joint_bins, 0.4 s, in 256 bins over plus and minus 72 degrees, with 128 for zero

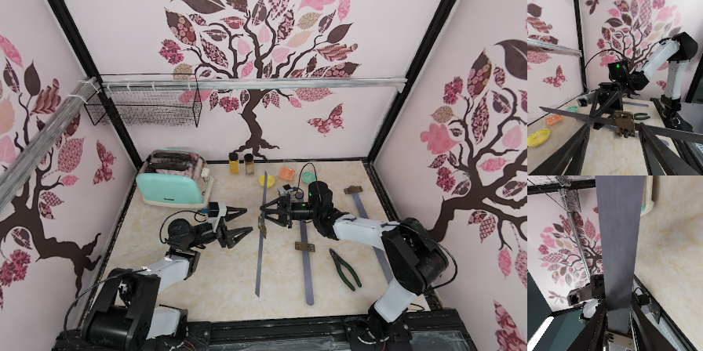R joints 31 97 51 32 -53 86, 305 34 208, 9 99 -14, -14 -12 -98, 27. L joints -13 75 20 70 61 -15, 250 96 245, 26 -96 12, -97 -26 3, 62. Camera -147 64 889, 67 -3 -74, -3 -100 2

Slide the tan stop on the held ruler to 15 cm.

127 130 128 144 126 139 0 126 130 130 132 130 125 173
